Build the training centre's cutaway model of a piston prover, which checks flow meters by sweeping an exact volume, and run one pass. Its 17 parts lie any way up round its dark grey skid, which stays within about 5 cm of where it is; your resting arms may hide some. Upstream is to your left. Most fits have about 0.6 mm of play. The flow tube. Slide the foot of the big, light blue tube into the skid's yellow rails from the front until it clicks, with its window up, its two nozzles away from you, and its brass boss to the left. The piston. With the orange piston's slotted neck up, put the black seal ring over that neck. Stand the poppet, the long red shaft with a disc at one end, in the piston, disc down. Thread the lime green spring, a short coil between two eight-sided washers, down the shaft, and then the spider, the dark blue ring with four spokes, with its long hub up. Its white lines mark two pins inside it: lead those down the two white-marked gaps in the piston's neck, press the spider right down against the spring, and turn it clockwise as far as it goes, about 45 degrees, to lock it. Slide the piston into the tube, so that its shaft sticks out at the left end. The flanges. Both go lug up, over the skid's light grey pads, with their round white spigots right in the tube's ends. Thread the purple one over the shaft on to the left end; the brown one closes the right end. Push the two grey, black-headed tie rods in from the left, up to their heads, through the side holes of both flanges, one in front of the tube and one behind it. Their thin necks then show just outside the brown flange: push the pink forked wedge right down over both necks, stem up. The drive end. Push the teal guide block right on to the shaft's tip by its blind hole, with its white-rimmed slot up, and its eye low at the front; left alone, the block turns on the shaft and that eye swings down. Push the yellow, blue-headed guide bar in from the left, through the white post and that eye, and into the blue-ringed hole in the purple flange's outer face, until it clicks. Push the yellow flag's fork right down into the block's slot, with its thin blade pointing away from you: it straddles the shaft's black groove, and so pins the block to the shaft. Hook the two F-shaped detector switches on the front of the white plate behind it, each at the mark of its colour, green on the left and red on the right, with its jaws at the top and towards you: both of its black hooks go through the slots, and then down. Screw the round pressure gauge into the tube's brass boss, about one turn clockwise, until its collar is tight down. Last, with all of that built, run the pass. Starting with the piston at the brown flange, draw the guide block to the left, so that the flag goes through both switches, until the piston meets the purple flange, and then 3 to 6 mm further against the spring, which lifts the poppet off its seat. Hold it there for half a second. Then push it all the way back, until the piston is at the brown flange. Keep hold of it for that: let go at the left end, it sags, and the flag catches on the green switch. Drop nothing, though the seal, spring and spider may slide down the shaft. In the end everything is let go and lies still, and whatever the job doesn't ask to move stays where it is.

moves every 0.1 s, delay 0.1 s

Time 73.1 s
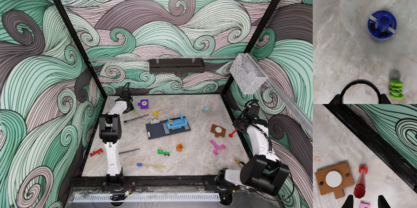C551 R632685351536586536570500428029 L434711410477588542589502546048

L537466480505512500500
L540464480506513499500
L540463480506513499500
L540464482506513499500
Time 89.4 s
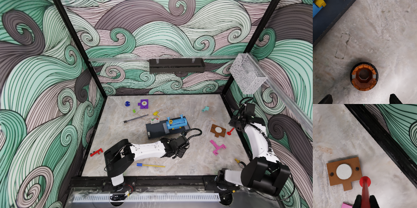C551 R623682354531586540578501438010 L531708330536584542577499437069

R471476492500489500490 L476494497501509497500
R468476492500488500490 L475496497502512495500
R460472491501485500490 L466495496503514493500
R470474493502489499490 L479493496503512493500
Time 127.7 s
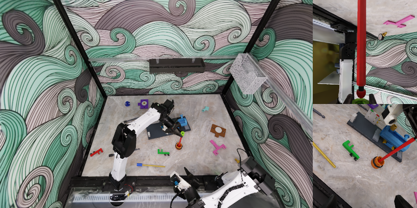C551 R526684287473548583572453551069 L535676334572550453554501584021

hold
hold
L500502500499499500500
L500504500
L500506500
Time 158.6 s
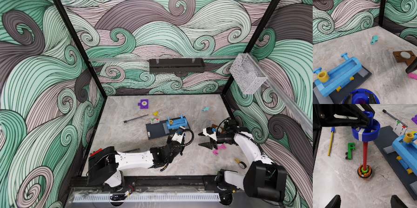C551 R559684331413546516518500598060 L534674338551526582585501447021

L501504500
L501502499
hold
hold
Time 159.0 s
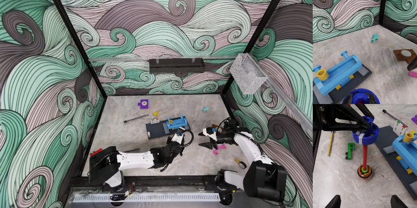C551 R559684331413546516518500598060 L534676338551526582585501447021

hold
hold
hold
hold
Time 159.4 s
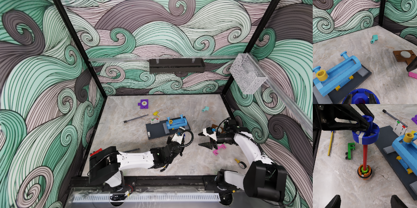C551 R559684331413546516518500598060 L534676338551526582585500447021

hold
hold
R500500500500500500490 L500507500
R499500500500500500490 L501513500
R499500500500500500494 L501519500
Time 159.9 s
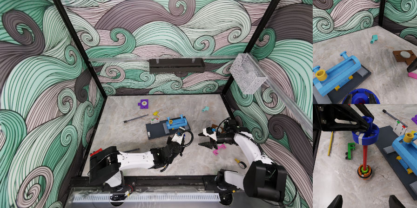C551 R559684331413546516518500598053 L534677338551526582585500447021

L501520500
R494505501501499501484 L501521500
R487509503501497502484 L501522500
R482513503501496503492 L502524500
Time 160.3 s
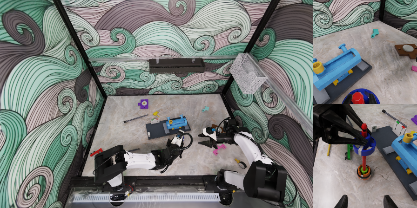C551 R559684331413546515517499599039 L534685337551527582585501447021

R481514505500497505500 L502524501
R482514507500498505500 L502524501
R482514508500498506500 L502524501
R487509507500499505500 L502514501
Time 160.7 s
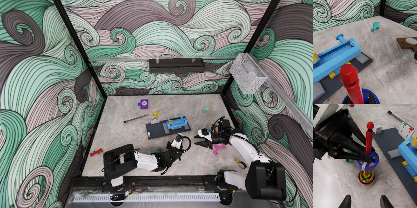C551 R553689332411545511512499599035 L534695337551527582585501447021

R488508507500499505500 L502511501
R489507507501499505500 L502509500
R487509504500498504500 L502512500
R491507503500499504500 L501509500
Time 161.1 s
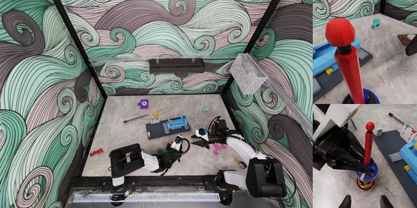C551 R549691333410542510511499599035 L534701337551527582585501447021

R492505503500499503500 L501506501
R493505503500499503500 L502504501
R493507501499499503500 L502506501
R493507501499499503500 L501509500
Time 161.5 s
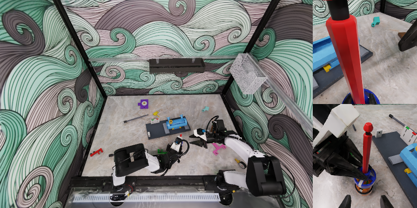C551 R547692334409541510510498599035 L535704337551526582585500447021

R493507501499499503500 L501508500
R493506501499499503500 L501508500
R494505500499499503500 L501505500
R496504499499499503500 L501503500
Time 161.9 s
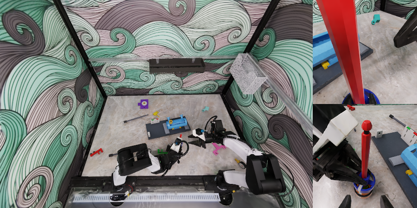C551 R546694335409540509510499600035 L535707337551526582585500447021

R497503499
R497504498
R498504497
R498504497
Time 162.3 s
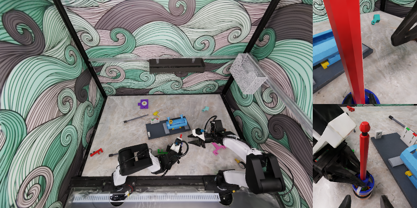C551 R545694335408539509510499600035 L535707338551526582585500447021

R498503497
R499501499
hold
hold
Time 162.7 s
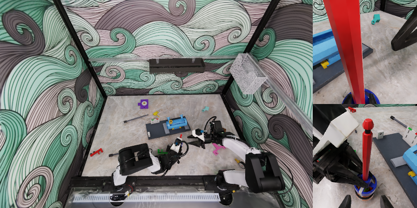C551 R545695335408538508509500600035 L535707337551526582585500447021

hold
hold
R494501501 L500502499500499500490
R489503501500499500500 L500505498
R485505501 L500508499
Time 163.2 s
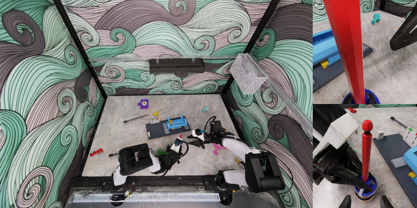C551 R544695334407537507508500600035 L535708337551526582585500447021

R486505504 L499507501500498500490
R491504506 L499504502
R493504509502503498500 L499503501
R494505510502503497500 L499502501
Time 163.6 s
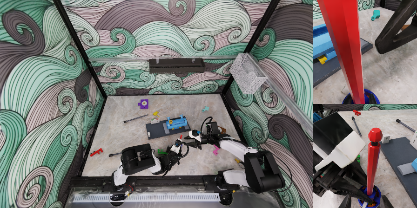C551 R539696333407535504505501600035 L535711337551527582585501447021

R493506509501503497500 L499504501
R496506508501503497500 L499504501
R499505507501503497500 L499507501
R501504507501503497500 L499509500
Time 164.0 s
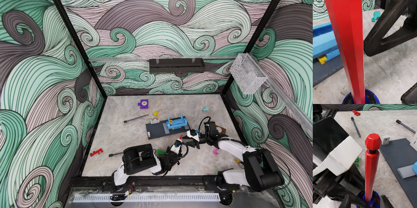C551 R537696334407535504505501600035 L535711337551525582585500448021

R501504506501503497500 L499510500
R501504505501503497500 L499508500
R501504505502503497500 L499507500
R502503504501502498500 L498507500
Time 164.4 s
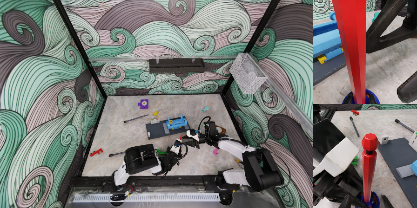C551 R537697335407536505506501600035 L535712337551524583585499448021

R501502502 L498508500
L498508500
L498508500
L498507500
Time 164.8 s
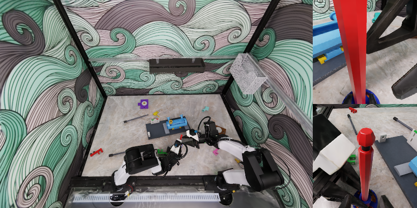C551 R537697336408538507507500600035 L535712337551524583586499448021

L499507499
L499507499
L499507499
L498507499
L498507499
L498507499
R496501500 L498508498
R493503501 L498510498
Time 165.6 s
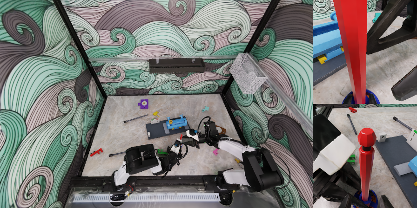C551 R537697336408538507508500600035 L535711338550524583586498449021

R493503501 L498510499
R493504502 L498510499
R493504503 L498510498499501503490
R492505502 L499510497498501503490
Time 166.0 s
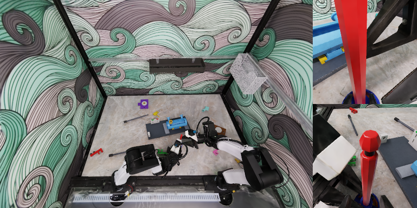C551 R535698335407537506507500600035 L535711338550523584586498449021

R492505502 L498510498498501503490
R492504503 L498510498498501503490
R492503504 L498510498498501503490
R494503504 L499510497498501504490
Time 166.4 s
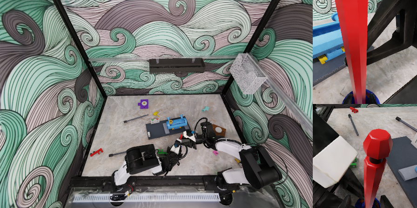C551 R533699335407537506506501600035 L535711338549523584586498450021

R497502503 L498510498498501504490
R499501503 L498510498499501504490
R499501502 L498509498499501503490
R499501502 L499509498499501503490
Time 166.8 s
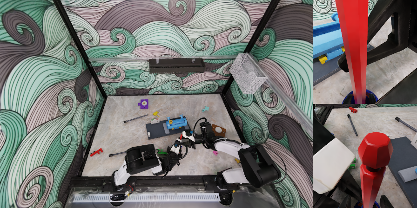C551 R532700336407537506507500600035 L535711338549523584586498450021

R499501501 L498510498498501504490
L498510498498502504490
L498510498498502504490
L499509497498502504490
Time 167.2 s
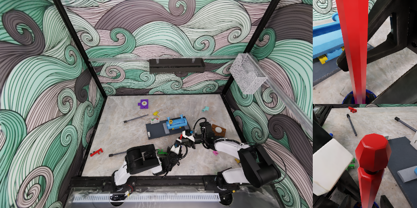C551 R532700336408538507507500600035 L535711338549522584587497450021

L499509497498502504490
R500501500500501500464 L499509497498502503490
R500500500500501500464 L499509497498502503490
R500500500500500500487 L499509497498502503490
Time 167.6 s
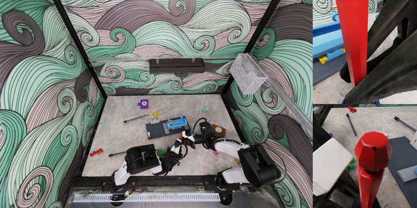C551 R532700336408538507508500600011 L535711338549522584587497450021

R500500500500500500490 L499509497498502504490
R500500500500500500490 L499509497498502504490
R500500500501500500490 L499509497499502504490
R500503500 L499509497499502504490
R500506500 L499509497498502504490
R500506500 L499510497498502504490
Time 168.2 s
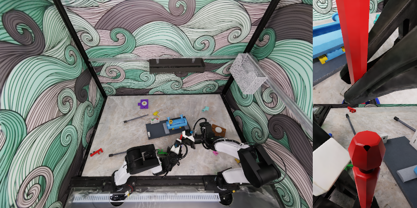C551 R532700336408537508508500600010 L535711338549522584587497450021

R500509500 L499509497498502504490
R500512500 L499509497498502503490
R501513500 L499509497498502503490
R501513500 L500509497498503503490
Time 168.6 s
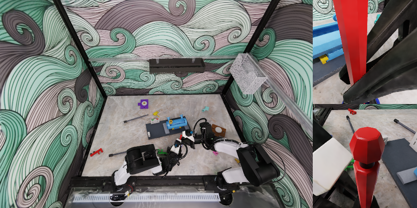C551 R531700336407535507507499600010 L535711338548522585587498451021

R502512499498501497490 L500509496498503504490
R503513499498501497490 L501509496498503504490
R503513499498501496490 L501510496498503504490
R503513499498501496490 L501509496498503503490
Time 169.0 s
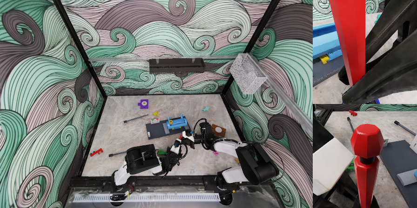C551 R531700336406534507507498600010 L535711338548522585587498451021

R503513499498501496490 L501509496498503503490
R503513499498502496490 L500509496498503503490
R503513499498502496490 L500509497498503504490
R503513499498502496490 L500509497499510504490
R503513499498501496490 L500509498499518504490
R503513499498501496490 L500510497499525504490
R503513499498501496490 L501509496499528504490
R503513499498502496490 L501508496500529505490
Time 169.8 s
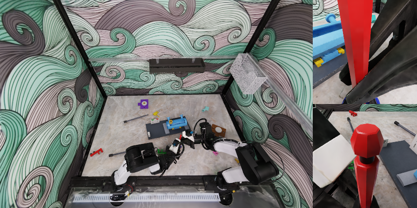C551 R531700336406534507507498600010 L535711338559521578580497440021

R503513498497501496490 L501508495499530505490
R503513498497501496490 L500507495499530505490
R503514497497501496490 L500507493499530505490
R503513497497501496490 L500507493499529505490
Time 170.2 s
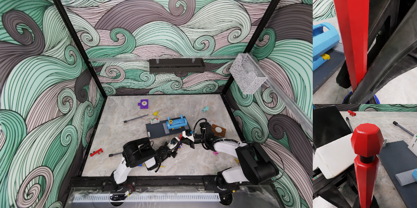C551 R531700337406534508507497600010 L535711338578521559561499421021

R503513497497501496490 L499507492500529504490
R503513496497501496490 L499507492500529504490
R503513496497501496490 L499507492500528504490
R503513496497500496490 L498508492500528504490
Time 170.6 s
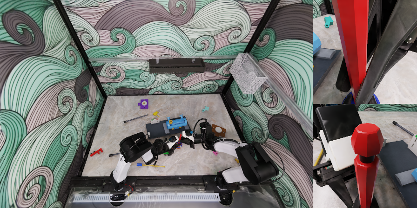C551 R531700337406534508508497600010 L536711338591522536537500407021

R503513496497500497490 L497509492499528505490
R503513496497500497490 L497509492500528504490
R503513496497500496490 L496508492500528504490
R502513496497501496490 L496508493500527504490
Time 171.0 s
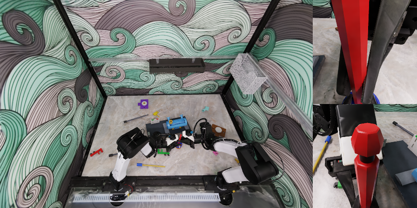C551 R531700337406534508507497600010 L536711337597523510511501401021

R502513496497500496490 L496508493500527504490
R502513496497500496490 L495508493500526503490
R502513496498500496490 L495508494500526503490
R502513496498501496490 L495508495500518502490
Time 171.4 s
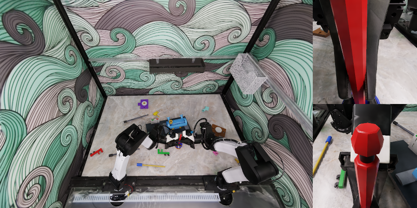C551 R531700337406534508507498600010 L536712336596524483483501402021

R502513497498501496490 L495508496500510502490
R502513497498501496490 L495508497501503502490
R502512497498501496490 L496508499
R502512497498501496490 L496507499
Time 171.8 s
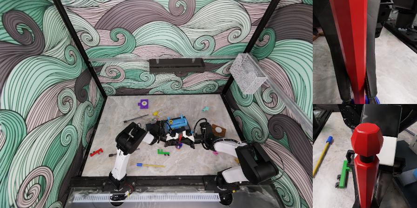C551 R531700337406533507507499600010 L536712336593524472471501404021

R502513498498501496490 L496507500
R502513498498501496490 L496507500
R502512498498501496490 L496507499
R502508498498501496490 L496504500
R502503498498501495490 L496501500
R502502497498501495530 L496501500501500502521
R502499498499501496530 L496502500501499502521
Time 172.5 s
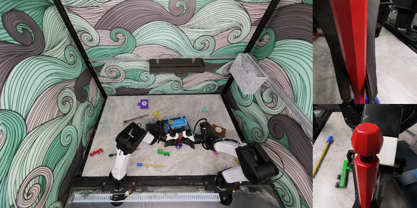C551 R531700336406534507507499600013 L536712335593524472471501404024

R502498499499501498522 L497500501501499502515
R501493501 L498500503502498501500
R500491502 L498499504502498501500
R499491502503500501500 L498499504502497501500
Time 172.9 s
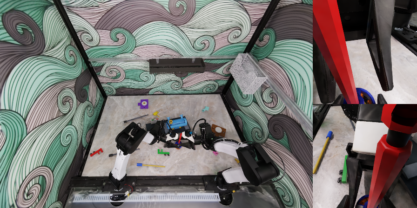C551 R532702335408539507508502600038 L535712334592524470469499405041

R499490503503499501500 L498500504503497501500
R499490502503499501500 L498499504503497501500
R499491503503499502500 L498499504503498501500
R499492503503499502500 L498499503502498501500
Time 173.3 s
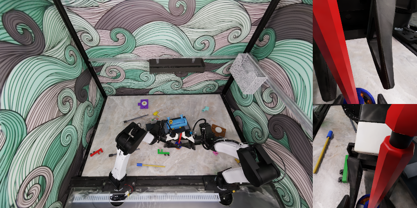C551 R532702335408539507508502600038 L535712334592524470469499405041

R499493503 L498499504502498501500
R498494502 L498499504502497501500
R499496501 L498499504502497501500
R499498500 L498499504502497501500
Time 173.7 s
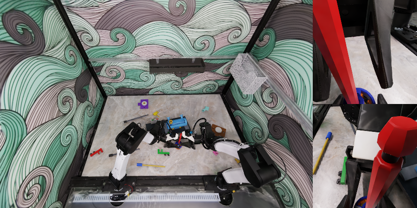C551 R532701336408538508508500600038 L535712334592524470469500405041

L498500504502497501500
L498500504502497501500
L498500504502497501500
L498500503502497501500
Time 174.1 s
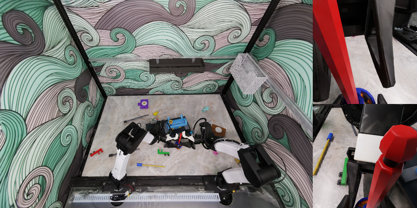C551 R531700336408538507507500600038 L535712334592524470469500405041

L498500503502497502500
L498500503502497502500
L498500503502497502500
L498499504502497501500
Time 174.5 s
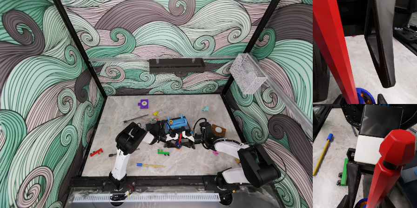C551 R531700336407537507507499600038 L535712334592524470469500405041

R512497499499501499500 L498493504502497501500
R524493499 L498487504502497501500
R534489497 L488482507502497501500
R536487492 L478478510503498501500
R531500497496499499531 L472473513505498500492
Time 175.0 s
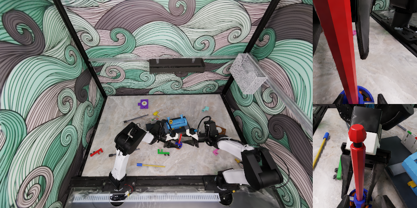C551 R539697339408537511511496599038 L534712335592526470470495405041

R526513506494500499531 L471467512508500498492
R520520510493501499516 L477465507509502496493
R519522515493502499500 L488455502514506498500
R519519520495503499500 L498445500519508500500
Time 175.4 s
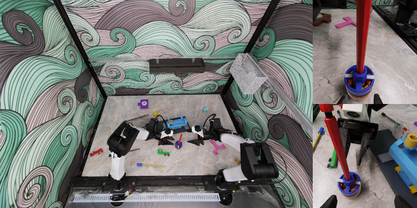C551 R547699344409539513514499599069 L525710338591532473475491404032

R519517523496503500500 L503439500522509501500
R520518525496504500500 L503442498523508504500
R520519525496504500500 L501451496522507507500
R519518524495505500500 L499459495520507508500
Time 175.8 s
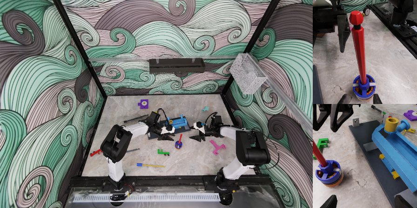C551 R554705354410540517519500598069 L525696339587541473469503405031

R520519524495505500500 L498460496521506508500
R520519525495505500500 L498459497522506508500
R520519525495505500500 L499458497522506507500
R513514514495503500500 L500454498524507509500
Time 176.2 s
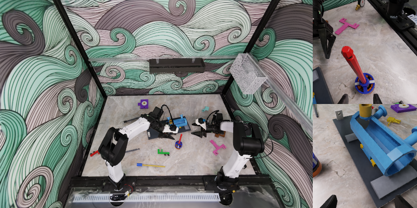C551 R560710365411541522524501597069 L526689338579555474462511408031

R506509503496502500500 L500451498526508510500
R502505496496501500500 L500451498528508512500
R501505495496500500500 L498453497528508512500
R501505494495500500500 L496459496528508514500
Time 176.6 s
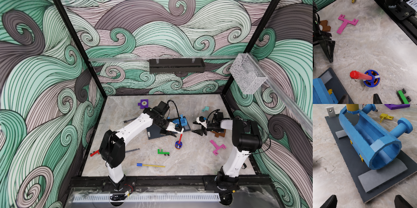C551 R563712368412541523526502597069 L528678337569570480453522415031

R501505494495501500500 L495462497527508514500
R501505495496501500500 L496467499527507515500
R501505496496501500500 L496472500526507515500
R500504496496501500500 L497479501526507516500
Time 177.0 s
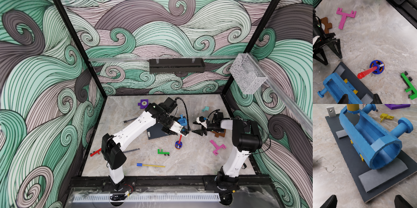C551 R563712368412541523526502597069 L529667335556583493442533426031

R500504496497500500500 L497481502526507516500
R500503497 L497481503526506515500
R500503497 L498481504526506515500
R500502498 L498482504526506514500
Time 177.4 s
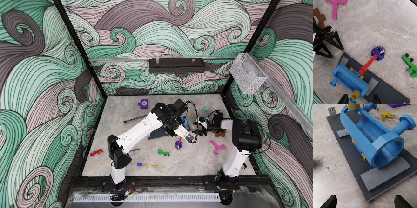C551 R563713367411541522526505596069 L529664333539592507430535438031

L499483504527507514500
L498486504527507514500
L500486505527506514500
L501487506527506513500
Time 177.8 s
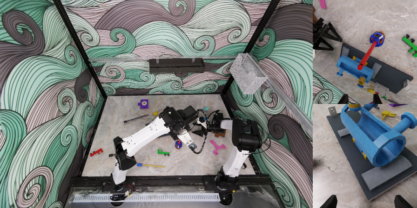C551 R563713367411541522526505596069 L530664331523594525419533452031

L502488507527506512500
L502490506527506512500
L503491506527506512500
L503496505526506513500
